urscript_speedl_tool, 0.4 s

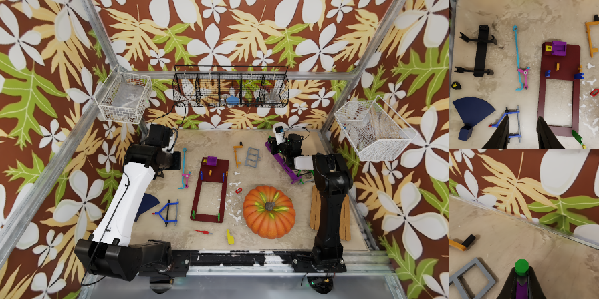R 261 791 705, -41 34 85, 90 -1 44, 11. L -206 611 427, 0 86 52, 100 0 0, 30. Camera 881, 0 78 63, 100 0 0

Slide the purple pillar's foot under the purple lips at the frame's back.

speedl(in_tool([0.005, 0.006, -0.002, 0.40, 0.00, -0.14]), a=5) # right
rq_move(255) # right
speedl(in_tool([0.000, 0.000, 0.000, 0.00, 0.00, 0.00]), a=5) # left
rq_move(172) # left
